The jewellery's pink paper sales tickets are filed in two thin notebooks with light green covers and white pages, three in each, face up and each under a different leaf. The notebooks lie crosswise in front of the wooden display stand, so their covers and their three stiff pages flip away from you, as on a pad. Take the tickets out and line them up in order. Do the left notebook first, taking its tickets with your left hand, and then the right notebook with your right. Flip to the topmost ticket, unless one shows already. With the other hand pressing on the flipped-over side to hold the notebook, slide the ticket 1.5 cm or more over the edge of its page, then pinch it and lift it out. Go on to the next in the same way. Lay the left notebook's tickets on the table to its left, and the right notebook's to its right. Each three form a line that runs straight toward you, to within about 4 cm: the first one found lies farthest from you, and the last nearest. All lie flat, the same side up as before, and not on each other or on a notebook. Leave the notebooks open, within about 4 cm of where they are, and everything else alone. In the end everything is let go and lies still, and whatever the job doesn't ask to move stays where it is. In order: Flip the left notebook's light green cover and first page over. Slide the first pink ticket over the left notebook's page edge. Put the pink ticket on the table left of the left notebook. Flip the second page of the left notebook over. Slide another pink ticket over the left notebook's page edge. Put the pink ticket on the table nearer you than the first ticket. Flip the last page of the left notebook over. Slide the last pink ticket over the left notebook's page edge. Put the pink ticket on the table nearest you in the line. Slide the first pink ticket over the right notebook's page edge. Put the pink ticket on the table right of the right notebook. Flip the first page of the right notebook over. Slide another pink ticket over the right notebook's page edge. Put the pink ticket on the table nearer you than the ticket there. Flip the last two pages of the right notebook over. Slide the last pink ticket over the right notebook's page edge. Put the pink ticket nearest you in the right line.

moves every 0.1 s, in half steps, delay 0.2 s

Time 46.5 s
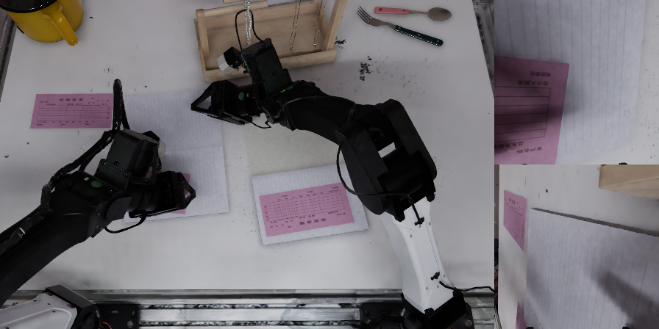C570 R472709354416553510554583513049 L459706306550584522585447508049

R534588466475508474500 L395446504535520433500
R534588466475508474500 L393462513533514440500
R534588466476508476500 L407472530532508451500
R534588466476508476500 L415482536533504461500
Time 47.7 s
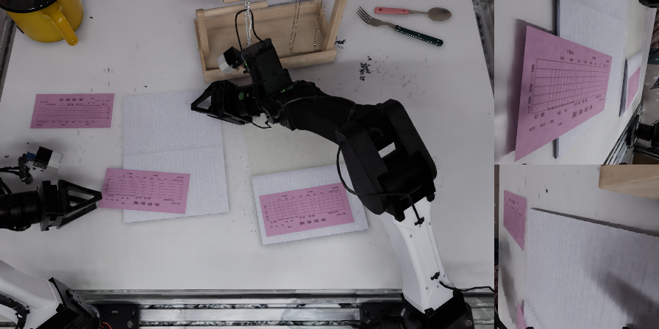C570 R472709354416553510554583513049 L425705306584547527547412507049

R534588466475508474500 L487488525513496500500
R534588466476508476500 L492492515509496498500
R534586466476508476500 L498498507
R534588466475508474500
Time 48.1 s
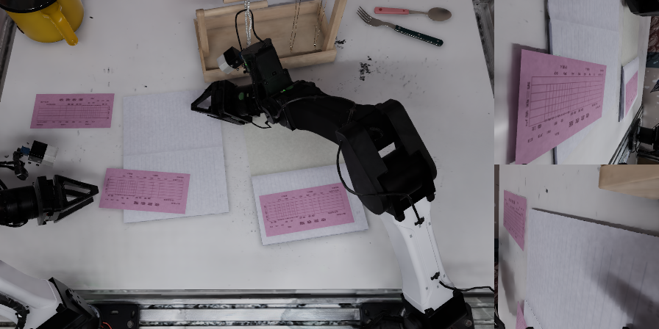C570 R472709354416553510554583513049 L424704309584546530547412502049

R535588464475508474500
R535588464475508474500
R534588466475508474500
R535588464475508474500 L500512506
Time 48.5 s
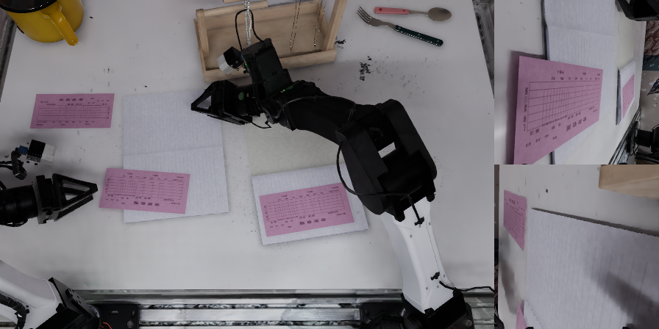C570 R472709354416553510554583513049 L424703309584544532546411502050

R534588466476508476500 L499524514
R534588466476508476500 L496534522
R535588464475508474500 L494538529
R535588464475508474500 L495536534
R535588464475508474500 L499532533
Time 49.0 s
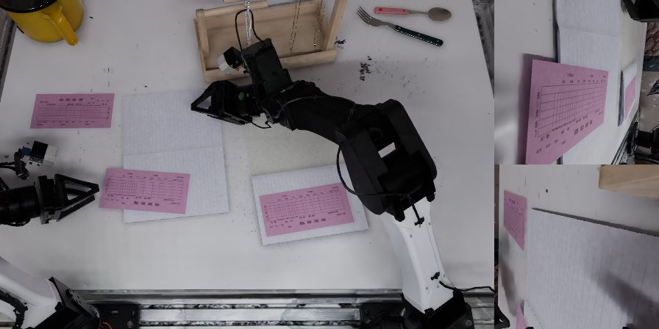C570 R472709354416553510554583513049 L423707310584544531545411503049

R535588464475508474500 L505522524
R535588464475508474500 L510512518
R534588466475508474500 L513510512
R534588466475508474500 L518510506
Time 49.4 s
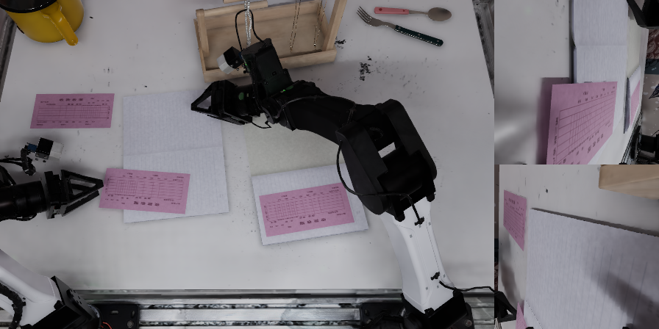C570 R472709354416553510554583513049 L424710314585543532544410503049

R534588466476508476500 L520510504499502508500
R534586466476508476500 L520510501501502510500
R534588466476508476500 L518512503501502510500
R535588464475508474500 L515512503501502510500
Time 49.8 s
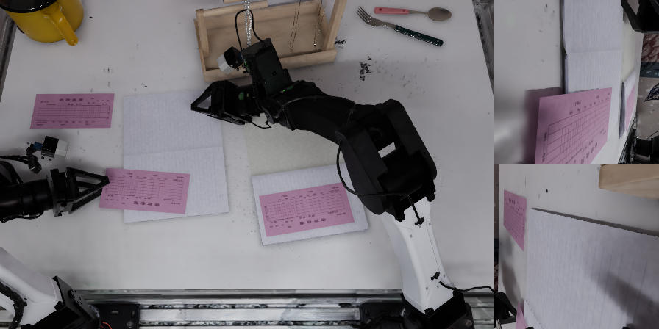C570 R472709354416553510554583513049 L428710315585541532542409503049

R535588464475508474500 L507510502501502510500
R535588464475508474500 L501512502499502511500
R535588464475508474500 L489512499500502513500
R535588464475508474500 L479510497502502511500
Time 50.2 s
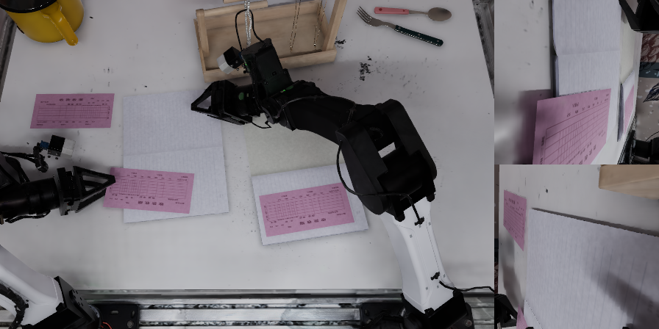C570 R472709354416553510554583513049 L430710316585540533542409504050

R535588464475508474500 L475510495502504511500
R534588466475508474500 L475510495502504511500
R534588466475508474500 L488510495499504508500
R534588466476508476500 L503510492498506507500
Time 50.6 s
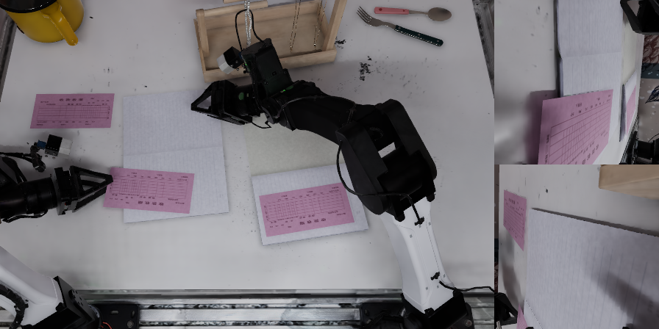C570 R472709354416553510554583513049 L428710316585541534543410503049

R534588466476508476500 L513510494497504508500
R534588466476508476500 L519510494497504508500
R535588464475508474500 L522510494498504507500
R535588464475508474500 L521510497499504508500
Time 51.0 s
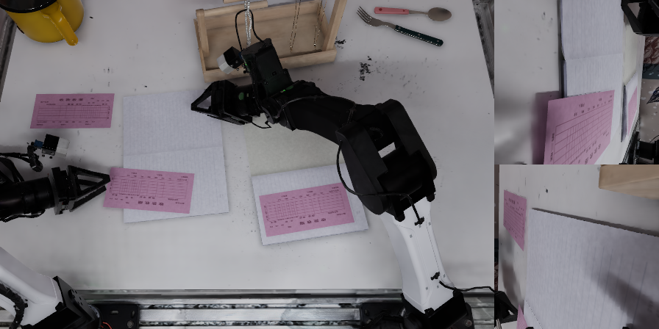C570 R472709354416553510554583513049 L427710316585541534543410502050

R535588464475508474500 L511512498499502508500
R535588464475508474500 L504512499499502511500
R535588464475508474500 L499512498499502511500
R534588466475508474500 L499510498500502513500
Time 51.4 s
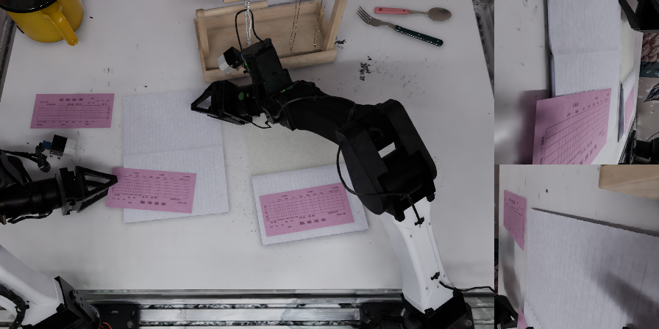C570 R472709354416553510554583513049 L431710316585541533542409503050

R534588466475508474500 L499510498502504511500
R534588466475508474500 L499510498502504511500
R534586466476508476500 L499510498501504510500
R534586466476508476500 L496510498499502508500
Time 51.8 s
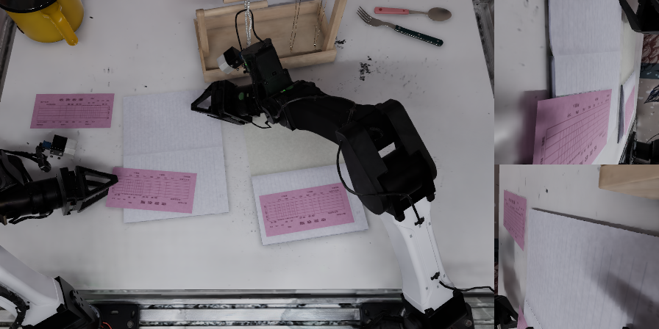C570 R472709354416553510554583513049 L431710316585541533543410503050

R534588466476508476500 L496510498499502508500
R535588464475508474500 L496508498
R535588464475508474500 L496508498
R535588464475508474500 L497508497
